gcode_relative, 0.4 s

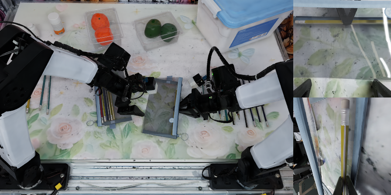R 220 -124 16, 11 80 -59, -12 -58 -81, 6. L 245 -9 14, -11 -69 -72, -99 16 0, 89. Camera -119 -8 704, 48 -2 -88, 0 -100 2

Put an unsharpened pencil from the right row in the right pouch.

T1 G91 G1 X2.2 Y1.6 Z2.3 A-0.2 B-0.6 C0.2 S0.0
T2 G91 G1 X0.0 Y0.0 Z0.0 A0.0 B0.0 C0.0 S90.1
